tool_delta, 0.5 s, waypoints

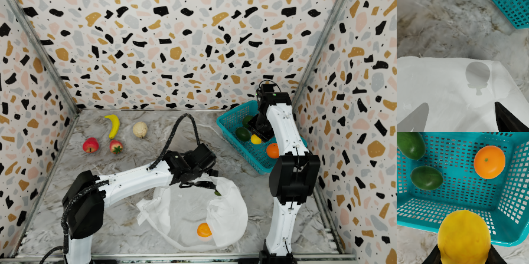R 252 711 559, 7 98 19, 68 10 -73, 42. L 38 767 398, 37 88 30, 92 -28 -29, 80. Camera 888, 1 77 63, 100 -1 0

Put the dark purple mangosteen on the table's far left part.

R523503529497494508490 L496537525495498502501
